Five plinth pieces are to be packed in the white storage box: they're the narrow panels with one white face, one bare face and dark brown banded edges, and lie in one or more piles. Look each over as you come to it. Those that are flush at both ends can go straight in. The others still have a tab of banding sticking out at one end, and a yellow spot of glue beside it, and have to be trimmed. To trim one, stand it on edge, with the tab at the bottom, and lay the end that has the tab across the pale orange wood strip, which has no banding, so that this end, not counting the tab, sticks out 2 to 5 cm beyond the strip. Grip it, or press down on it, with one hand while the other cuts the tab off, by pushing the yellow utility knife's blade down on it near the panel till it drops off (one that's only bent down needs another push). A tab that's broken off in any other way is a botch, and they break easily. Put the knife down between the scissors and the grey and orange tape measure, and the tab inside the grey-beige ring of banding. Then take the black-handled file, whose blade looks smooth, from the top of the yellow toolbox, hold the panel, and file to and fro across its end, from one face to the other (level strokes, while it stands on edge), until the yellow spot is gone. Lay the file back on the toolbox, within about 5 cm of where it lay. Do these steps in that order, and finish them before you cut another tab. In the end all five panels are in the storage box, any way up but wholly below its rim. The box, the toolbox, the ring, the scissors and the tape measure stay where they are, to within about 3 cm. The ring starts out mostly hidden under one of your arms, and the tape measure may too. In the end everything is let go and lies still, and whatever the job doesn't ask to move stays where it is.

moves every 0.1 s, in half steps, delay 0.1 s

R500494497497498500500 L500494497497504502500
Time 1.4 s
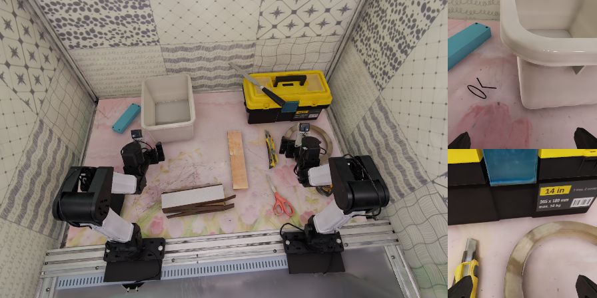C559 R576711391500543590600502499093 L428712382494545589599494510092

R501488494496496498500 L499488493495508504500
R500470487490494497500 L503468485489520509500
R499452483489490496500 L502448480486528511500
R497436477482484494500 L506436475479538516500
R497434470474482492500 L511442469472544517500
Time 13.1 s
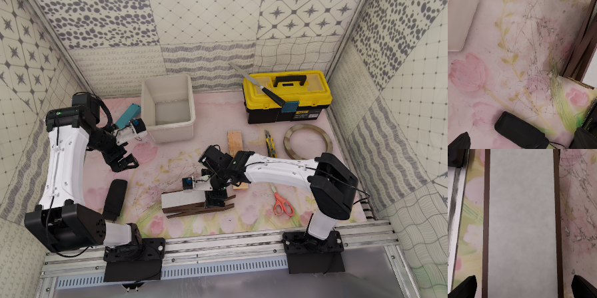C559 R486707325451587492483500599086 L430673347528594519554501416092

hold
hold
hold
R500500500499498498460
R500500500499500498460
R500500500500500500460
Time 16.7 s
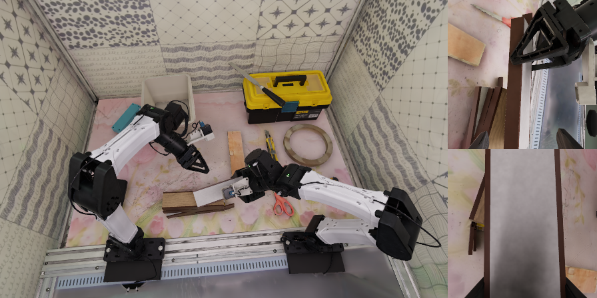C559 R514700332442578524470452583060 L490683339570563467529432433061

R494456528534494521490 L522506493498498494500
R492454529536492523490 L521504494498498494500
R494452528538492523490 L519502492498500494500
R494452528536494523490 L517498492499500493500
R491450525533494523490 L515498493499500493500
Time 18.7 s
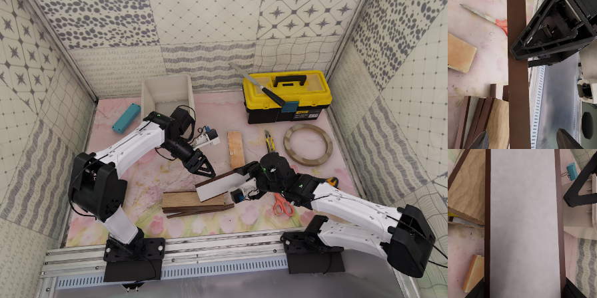C559 R515695337431561538473429565060 L495684337572560466527430435061

L506506498
L514512495
L527524489
L534530489
L529522495
L527518502
L524516504504496499500
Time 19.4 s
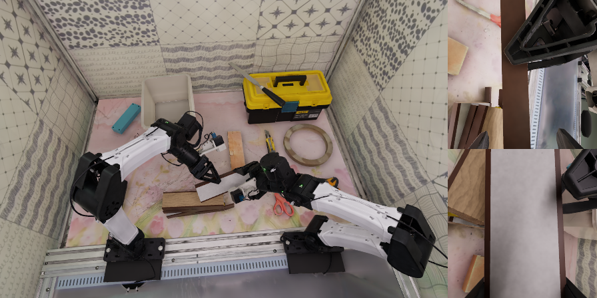C559 R515695337431561538473429565060 L500689334571560464527429435061

L524520502
L517514502
L515512506504496499500
L512512506506496501500
L514514502
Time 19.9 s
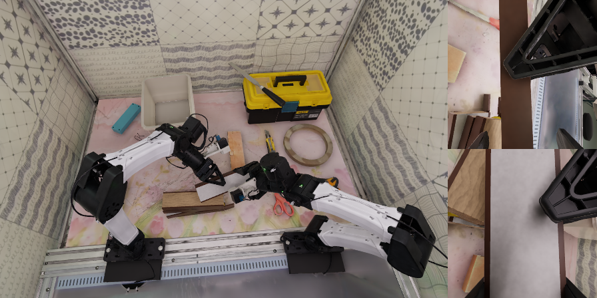C559 R515695337431561538473429565060 L503691333572559464527428436061

L514514502
L512512506506496501500
L511512507506496501500
L506510508506496501500
L505506509506498501500
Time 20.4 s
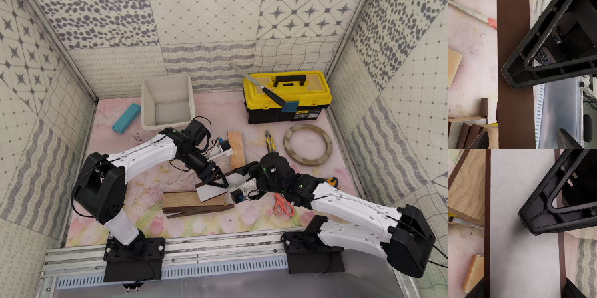C559 R515695337431561538473429565060 L505693331573559464527428436061

L502504509506498501500
L502504509505498504500
L501504507
L501504507
L499504508
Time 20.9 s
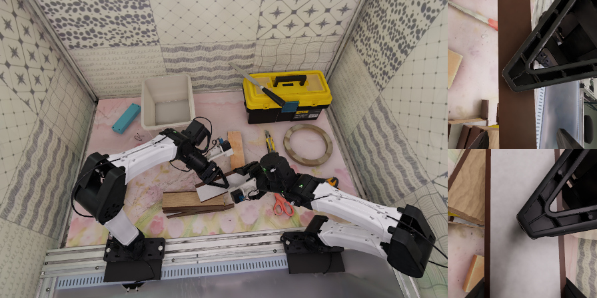C559 R515695337431562538473429565060 L506693332572559465527429436061

L501502507
L499500506
hold
hold
hold
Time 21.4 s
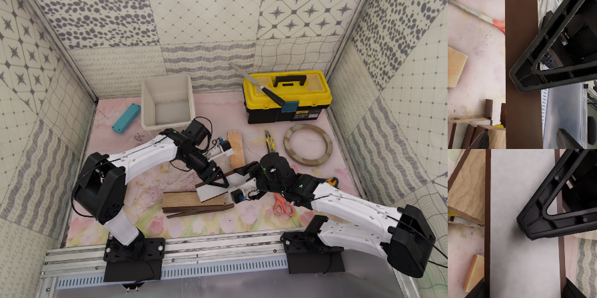C559 R515695337431562537473429565060 L505694332572561466528430435061

hold
L501496502500500497460
L501498502500500497460
L501498502500500497460
L501498502500500497478
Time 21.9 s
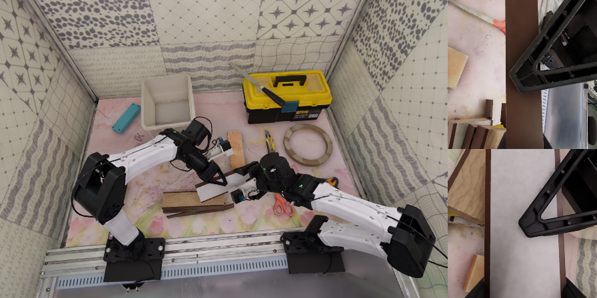C559 R515695337431562538473429565060 L505694332572561466528430434022

L501498502500500497479
L502498499500500497479
hold
R500500500500500500529
R500500500498500501529
R500502500498500501525
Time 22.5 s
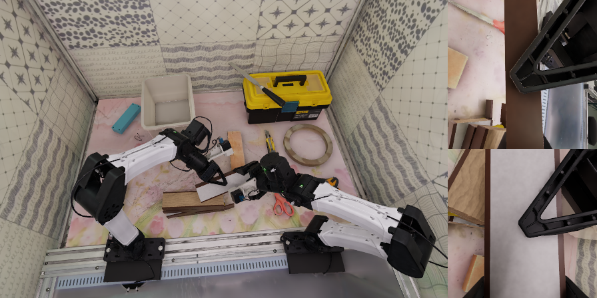C559 R515693337430560538474428564087 L506694333572561467528430434022

R503510498
R505518496496502495500
R506518495496502495500 L500498497
R516506488496502495500 L500496497
R525492480496502495500 L500496497
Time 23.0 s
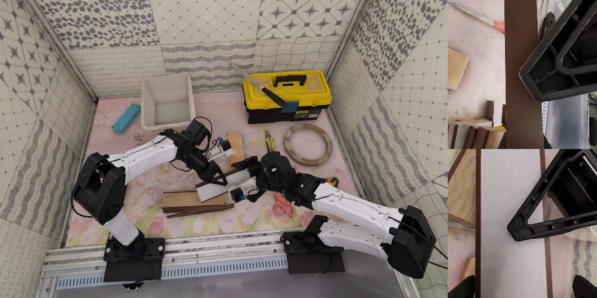C559 R514692337429559538474428564087 L506694333572561467528430434022

R538470470495504496500 L500496497
R546452464492506496500 L500496497
R539460472494506495500
R529468475486512498500
R520480477479520499500
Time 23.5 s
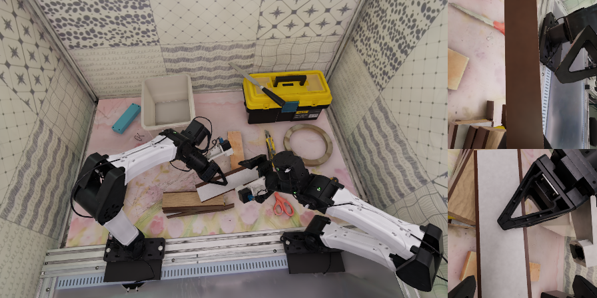C559 R520681333427555540480426564087 L506694333572561467528430434022

R516484478472526507500
R514482482473532514500
R538512500472536517500 L500500500
R559534517475536517500 L498500501
R556546520479528512500
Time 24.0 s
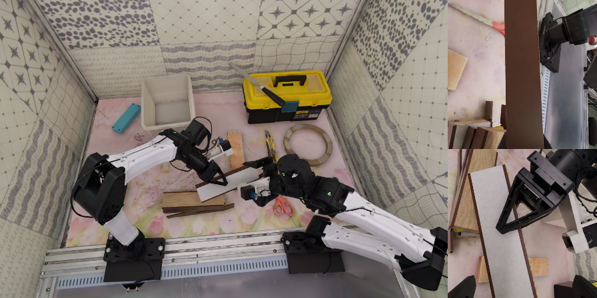C559 R524678331429554545499435576087 L506694332573560467528430434022

R552558521482518506500 L498502504501502502490
R543558520485510507500 L497504510
R552568525486510505500 L497504512506502501490
R534548514492502506500 L498504517506502501490
R528542513496498505500 L499504521507502502490
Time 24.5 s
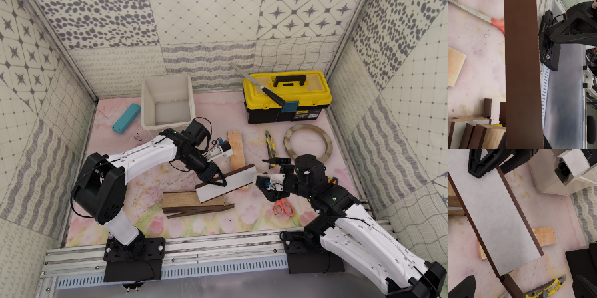C559 R538689339435555553517443580087 L505694332572560466527430434022

R528542519498498507500 L498502527507502502490
R541556529496502505500 L498504530508502504490
R528546519 L498510527506500505490
R519548521498498504500 L499510534508500507490
R519548528499502506500 L500506546510500510490
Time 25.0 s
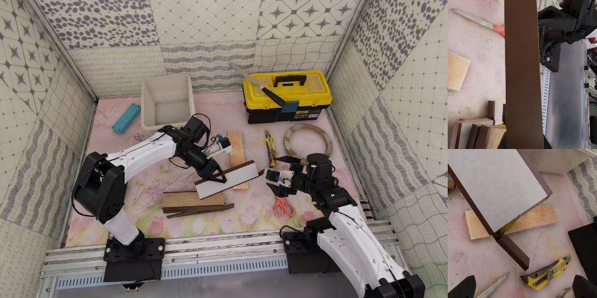C559 R545696345437555555524446581087 L505692334572560467526431432022

R530560538498510504500 L501502557511500511490
R525546532500508503500 L498508550510500513490
R510540535501512504500 L497512561511500514490
R503536543501518507500 L496516576515500516490
R504542548498524507500 L498516588517500515490
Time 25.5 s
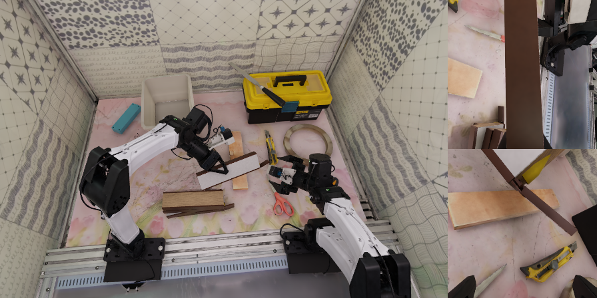C559 R550706352441555559534450580087 L507688344571563470527435429022

R496540554492534509464 L485536585521500514490
R486526559493544511464 L475554575524502512490
R487516568491550512480 L459576558529506511490
R500512578491558515500 L451586548535508509490
R523510591488560517500 L453584550537508509490
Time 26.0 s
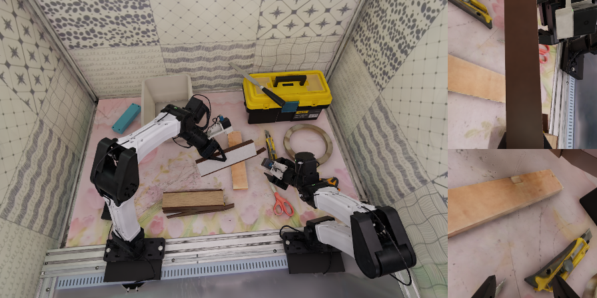C559 R547717360452561562552463577051 L503694356570568478528445421022

R535502600491560517500 L455576556539508508490
R543500598490558520500 L470550572543506507490
R547502590489556519500 L475542578545506508490
R535502559493540513500 L483538559533504510490
R523502546491540512500 L480546546530504512490
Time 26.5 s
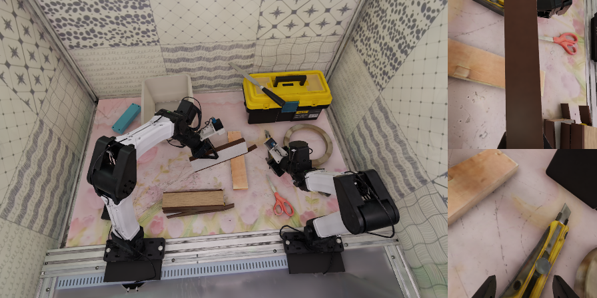C559 R553719377467563570578476558051 L497700364569572490526462411022

R517504538488542514500 L474552538530506512490
R511506540484548515500 L467558539535504513490
R503510533481550515500 L462556540538504513490
R499514516483538511500 L471538538533502510490
R506524508482538509500 L477520546535502509490
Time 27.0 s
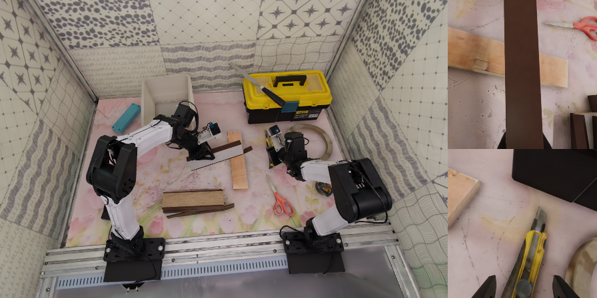C559 R553716385477564574591488539051 L493709366566575496524474406022

R511528504482536506500 L483508549536500507490
R509528508482534506500 L480508546533500507490
R506520505485528504500 L480508539529500508490
R511522504485526504500 L483506536526500508490
R511524504485528504500 L483506534527500509490
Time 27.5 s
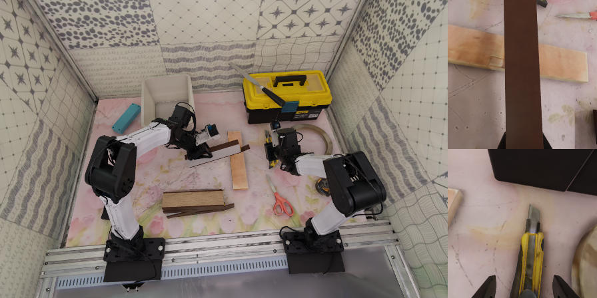C559 R554718387486568572597496523051 L491710370566575504523485404022

R511528504485528504500 L482508529527498509490
R508524501487522503500 L484506528525498509490
R509522498488520501500 L485502529523498507490
R508518497488518501500 L487500533522498506490
R506518495490514497500 L487500528519496505490
